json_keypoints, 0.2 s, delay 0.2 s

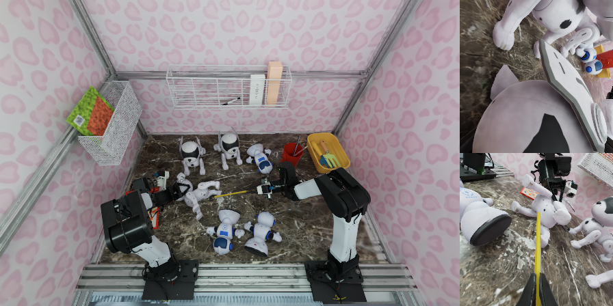R 299 -4 82, -9 98 -20, 87 17 47, 6. L 315 310 54, 60 -62 -51, -8 -68 73, 93. Camera -116 70 884, 62 2 -79, 1 -100 -1
{"right": {"points": [309.2, -121.2, 106.1, 287.8, -6.4, 75.9, 310.0, -2.0, 87.8]}, "left": {"points": [243.2, 384.2, 115.6, 311.1, 272.0, 95.6, 319.8, 348.7, 13.3]}}

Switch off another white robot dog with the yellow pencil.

{"right": {"points": [301.0, -176.6, 124.5, 276.7, -62.1, 96.4, 294.3, -58.0, 105.0]}, "left": {"points": [239.9, 382.2, 136.9, 307.7, 283.3, 101.0, 311.0, 330.8, 47.6]}}
